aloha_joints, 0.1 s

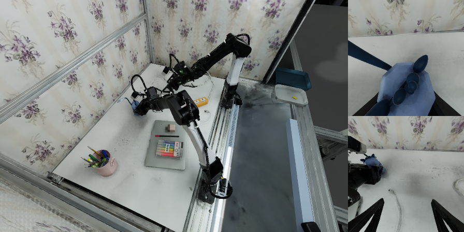R joints 27 95 53 3 19 14, 412 -139 132, 81 7 -58, 9 -100 0, 94. L joints -34 138 95 5 -27 -18, 550 36 40, 83 1 -55, -1 -100 -4, 59. Camera 82 574 770, 23 -59 -77, -93 -36 0
[-0.598, 2.417, 1.656, 0.080, -0.474, -0.321, 0.62, 0.466, 1.656, 0.917, 0.053, 0.325, 0.251, 0.99]

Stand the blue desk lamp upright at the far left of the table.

[-0.603, 2.366, 1.658, 0.072, -0.480, -0.322, 0.19, 0.466, 1.656, 0.917, 0.053, 0.325, 0.251, 1.00]
